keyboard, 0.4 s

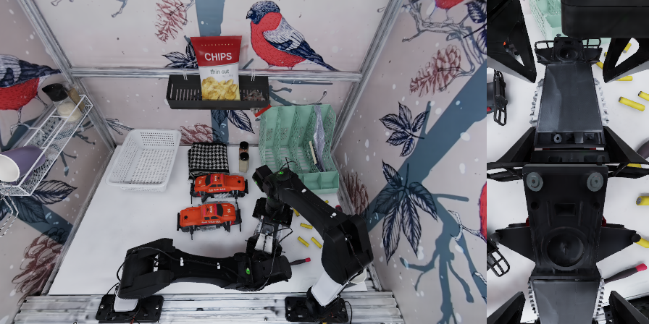R 123 780 374, 3 100 -2, 95 -3 -30, 80. L 102 797 310, 27 49 83, 96 -3 -29, 62. Camera 903, 2 77 64, 100 -3 0

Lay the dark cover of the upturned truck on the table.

R> r1 x3 L> x41
